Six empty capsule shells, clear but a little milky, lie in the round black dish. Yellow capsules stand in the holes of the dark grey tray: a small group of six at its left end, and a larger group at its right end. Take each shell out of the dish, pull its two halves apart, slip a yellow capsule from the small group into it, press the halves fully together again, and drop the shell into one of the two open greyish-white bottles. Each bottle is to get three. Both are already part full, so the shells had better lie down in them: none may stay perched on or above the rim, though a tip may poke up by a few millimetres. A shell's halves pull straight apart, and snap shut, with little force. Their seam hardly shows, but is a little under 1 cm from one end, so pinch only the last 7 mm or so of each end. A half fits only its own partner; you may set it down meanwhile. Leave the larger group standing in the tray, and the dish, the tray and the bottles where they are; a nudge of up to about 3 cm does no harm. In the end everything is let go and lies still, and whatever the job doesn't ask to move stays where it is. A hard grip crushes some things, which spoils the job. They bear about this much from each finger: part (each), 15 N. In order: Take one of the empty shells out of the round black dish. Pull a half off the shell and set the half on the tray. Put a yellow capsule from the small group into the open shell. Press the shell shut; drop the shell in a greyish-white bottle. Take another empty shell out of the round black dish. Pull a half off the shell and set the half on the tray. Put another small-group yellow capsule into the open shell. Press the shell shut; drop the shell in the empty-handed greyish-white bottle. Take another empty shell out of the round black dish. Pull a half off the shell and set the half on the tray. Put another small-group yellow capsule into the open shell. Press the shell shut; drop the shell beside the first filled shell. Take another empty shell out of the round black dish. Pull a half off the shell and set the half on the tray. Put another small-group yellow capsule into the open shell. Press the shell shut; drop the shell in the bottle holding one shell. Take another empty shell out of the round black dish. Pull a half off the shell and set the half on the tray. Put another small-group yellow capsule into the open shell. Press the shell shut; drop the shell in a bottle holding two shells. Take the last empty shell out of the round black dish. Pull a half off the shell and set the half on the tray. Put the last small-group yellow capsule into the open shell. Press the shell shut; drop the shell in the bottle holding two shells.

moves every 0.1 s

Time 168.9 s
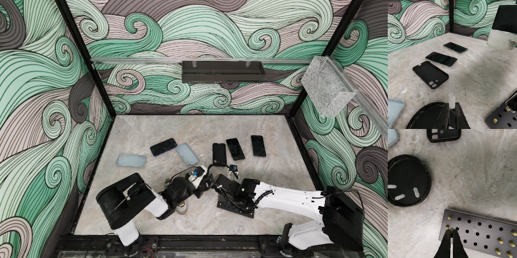C549 R535707334496589546599510489003 L516697350574522564565502424010

R491476502502473507500
R488476504502472507500
R486476506502471508500
R483475508502471509500
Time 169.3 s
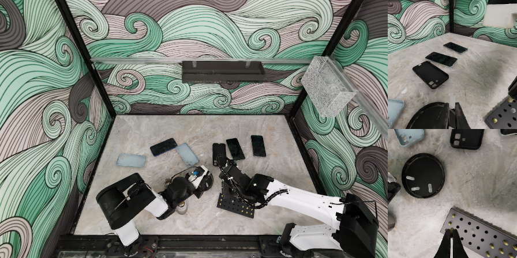C549 R535700336480589542598516515003 L516697350574522564565502424010

R480472512503470511500
R476468515503470513500
R474466518503469514500
R473468518503469514500
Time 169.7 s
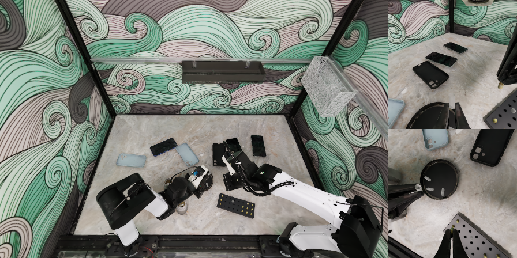C549 R532693343463586534590524537003 L516697350574522564565502424010

R474474517502469512500
R476478514500468511500
R476478514499468511500
R477478512499470512500
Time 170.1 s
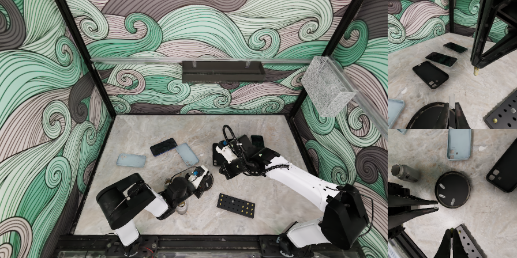C549 R528688351450584522576531557003 L516697350574522564565502424010

R481483504500476510500
R481490498499477509500
R480494496498479509500
R480495500498480509500
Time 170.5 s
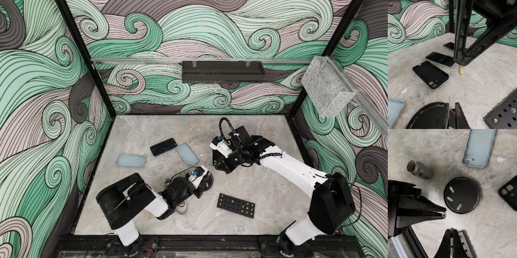C549 R524687353443581509562536570003 L516697350574522564565502424010

R485495499499485508500
R488495495500490507500
R489495493500494506500
R489498493500496505500
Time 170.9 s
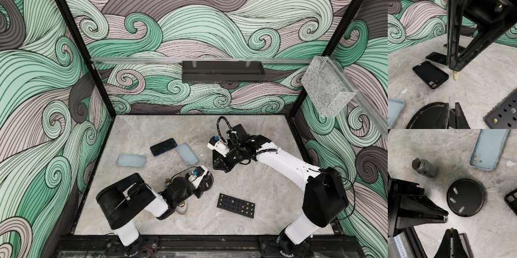C549 R522688354441580504556538573003 L516697350574522564565502424010

R488500494500496505500
R488501494500497505500
R488503494500497505500
R489503494500497505500
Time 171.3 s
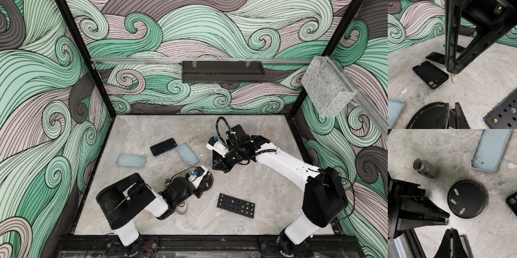C549 R521688353440580504555538574003 L516697350574522564565502424010

R491502494499498504500
R492501495499498504500
R492500495499498504500
R493500495499498504500
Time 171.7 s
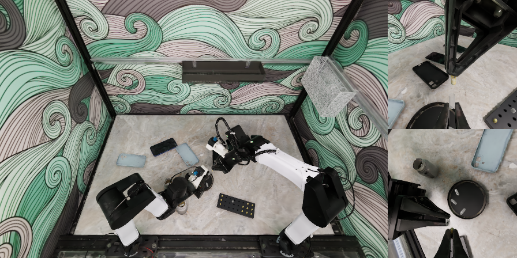C549 R520689353440580504555538575003 L516697350574522564565502424010

R493500495499498504500
R494500496499498504500
R495500497499499503500
R497499498
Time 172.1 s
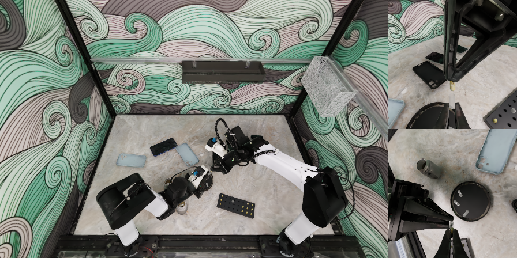C549 R519689352438578503553540575003 L516697350574522564565502424010

R498499499
hold
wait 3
L501499500501500500500
L501498500503501500500
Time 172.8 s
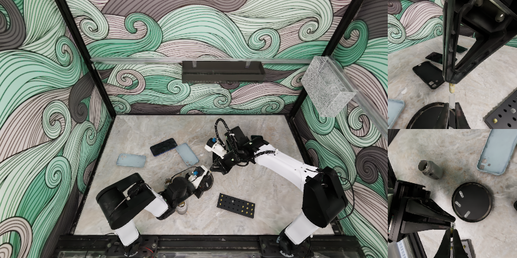C549 R518689352437577502552541575003 L516697350574522564565502424010

L501495501504501499500
L501495501504500498500
L502495500503500498500
L501496501503500498500
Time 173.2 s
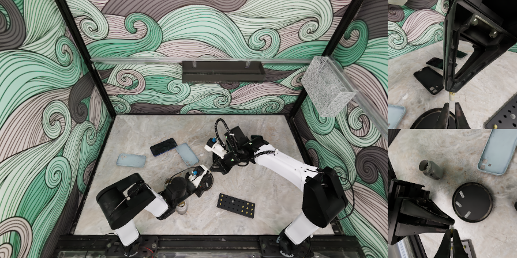C549 R518689352436577502552541575003 L516694350575517564565502424010

L501498501
R502500501
R502501501 L501503500
R502501501 L500504500
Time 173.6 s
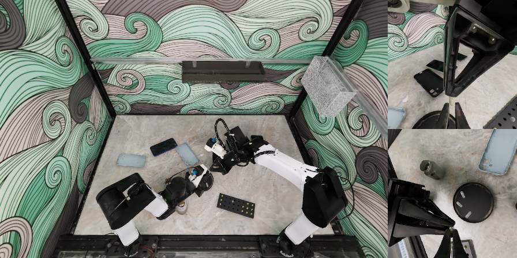C549 R518689352436577501551541575003 L516692350575515565565502424010

R502501501 L500504500
R502501501 L500504500
R502501501 L500505500
L499505500
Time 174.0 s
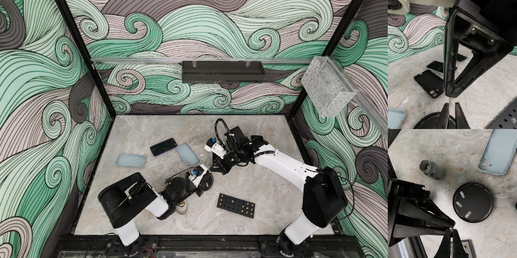C549 R518689352436577502552541575003 L517693350575514565565503424010

L499504500
L499503500
L500503499
L500503499
L500503499
L499502500
L499502500
L499502500
L500502499
L500502499
L500502500
hold
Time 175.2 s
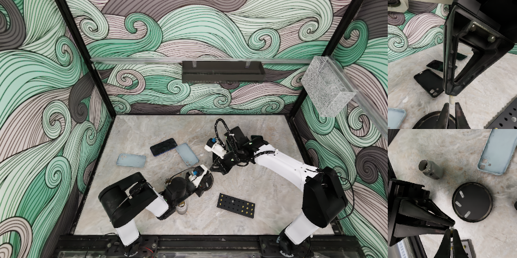C549 R518689352437577502552541575003 L517693350575515565565503424010

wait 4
L500499500
hold
L500498500
L500497500
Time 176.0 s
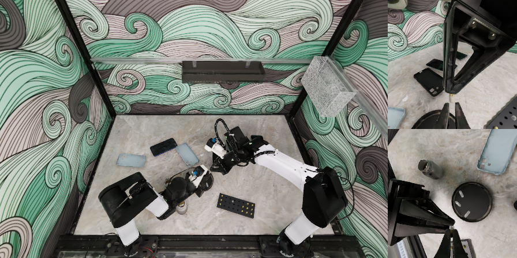C549 R518689352437578502552540575003 L516694350575516564565503424010

L500497500
L500496500
R499499499500500500524 L500496500
R499499499500500500524 L500495500
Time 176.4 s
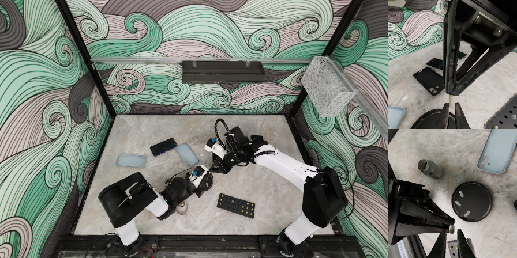C549 R519689352437578502552540575020 L516694350575517564565503424010

R500499500500500500513 L500495500
L500495501
L500496501
L500498501
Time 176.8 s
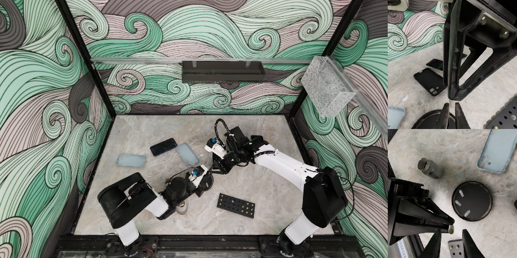C549 R519689352437578502552540575027 L516694350575516564565503424010

R499495500502500501500 L500502500500500500500
R499491500503500502500 L499507500499500502500
R500483500505500503500 L499510499498500503500
R501477500506500504500 L498513499497500504500
R510480500506507502500 L498513499496500504500
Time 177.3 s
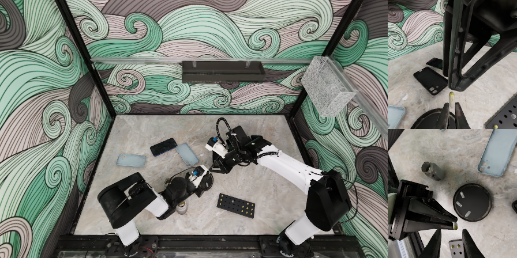C549 R519685351436576505552539576027 L516694350575518564565503424010

R520486499505514499500 L498511499496500503500
R525498495504521496500 L498509499496500502500
R524505494504524495500 L498506499497500501500
R521511494504526494500 L499504499
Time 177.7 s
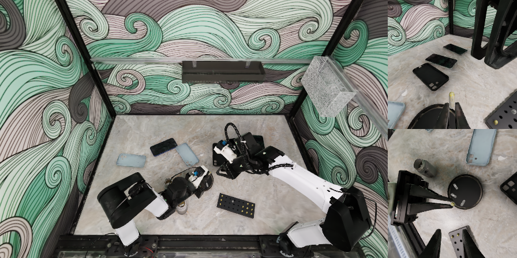C549 R527685346442579517565533568027 L516696350574521564565503424010

R518512494504527494500 L499502498
R516513496504528494500 L500502498
R517512497504530495500
R517513497504530495500 L499502499
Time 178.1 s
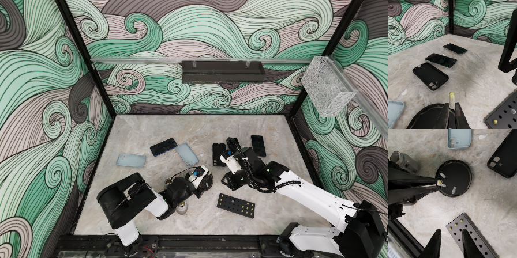C549 R533691339455584530582526552027 L516696350574521564565502424010

R517513497504531495500 L499502499
R517513497504531495500
R517514497504532495500 L500502499
R518515496503532495500 L499502499
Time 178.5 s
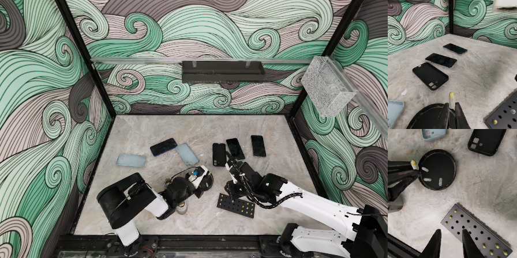C549 R536697334469587539593519531027 L516696350574521564565502424010

R520517495502533495500
R521519495501533494500 L499502500
R521522495500533494500
R519527497499533493500
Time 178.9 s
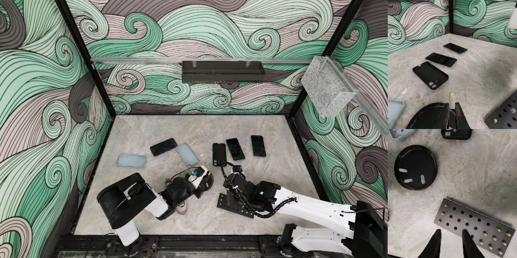C549 R540702330485589544599514506027 L516697350574522564565502424010

R517531498499533492500
R513531501499532492500
R510528504500529494500
R507518507502524496500
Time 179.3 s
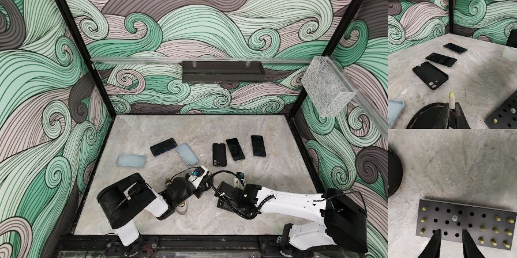C549 R543713328503591540598504482027 L516697350574522564565502424010

R503511508504516499500
R499508508505510500500
R498508508505506500500
R500507507504504499500
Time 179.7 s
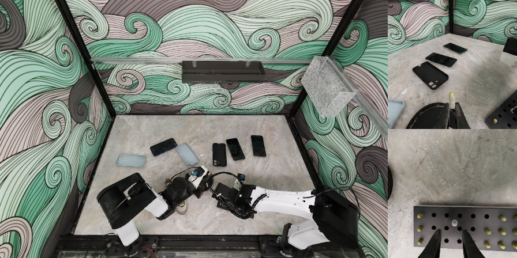C549 R543717328507591540595505470027 L516697350574522564565502424010

R503508506503503497500
R505509505502503495500
R506511504502503494500
R507510504502502494500
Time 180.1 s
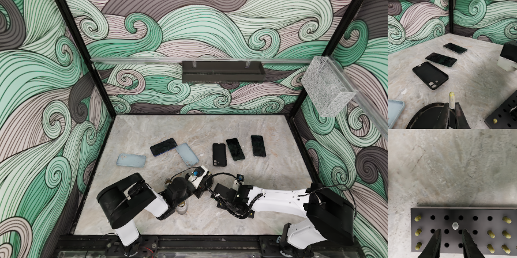C549 R543719328509592539595504469027 L516697350574522564565502424010

R506508504502502495500
R506507504502502495500
R507507503502502495500
R507505504503502495500
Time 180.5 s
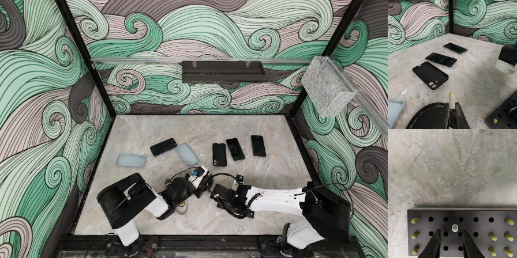C549 R543720328510592539595502469027 L516697350574522564565502424010

R506504504503502496500
R506504504503502496500
R507504503503502496500
R507504503503502495500
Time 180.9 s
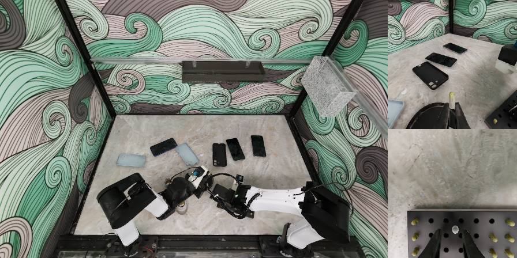C549 R543721329511591539595502469027 L516697350574522564565502424010

R506503502502501496500
R504501502501501498500
R502499502
hold
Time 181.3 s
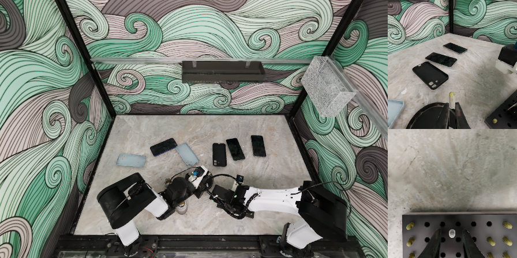C549 R544721329514590541595500468027 L516697350574522564565502424010

hold
hold
R500500499500500500482
R500500499500500500482
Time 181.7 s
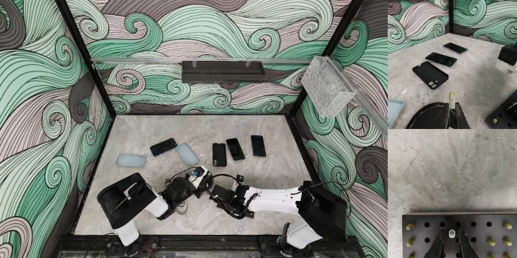C549 R544721329514590541595500468018 L516697350574522564565502424010

R500500499500500500490
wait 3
R499496501501500501500
R498492501502500503500
R496487502502500504500
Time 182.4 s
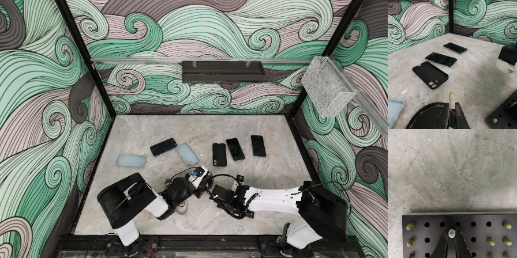C549 R544721329513590541595501468009 L516697350574522564565502424010

R494483503503500506500
R491477503504492507500
R488471502504485507500
R487467502504479507500
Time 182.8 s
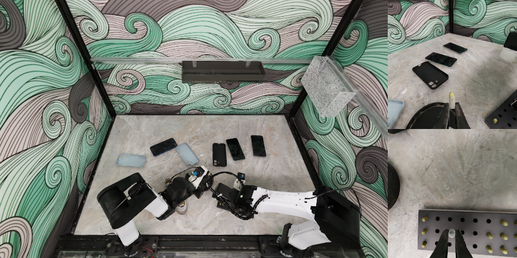C549 R542714330505589546596509474009 L516697350574522564565502424010

R486468500503475506500
R486472499502473505500
R486473500500472505500
R483474503500471506500
